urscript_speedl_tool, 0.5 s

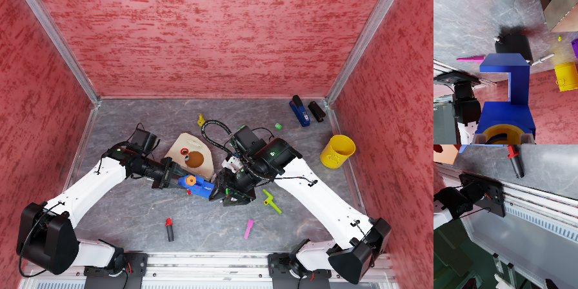R 3 662 226, -61 74 -26, 79 61 -12, 44. L -113 751 317, 78 62 -8, 24 -18 95, 36. Camera 924, -1 85 52, 100 1 0

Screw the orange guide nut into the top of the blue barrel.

speedl(in_tool([-0.009, -0.004, -0.003, -0.18, 0.06, -0.68]), a=5) # right
rq_move(140) # right
speedl(in_tool([0.000, -0.001, 0.000, 0.01, 0.00, 0.01]), a=5) # left
rq_move(255) # left
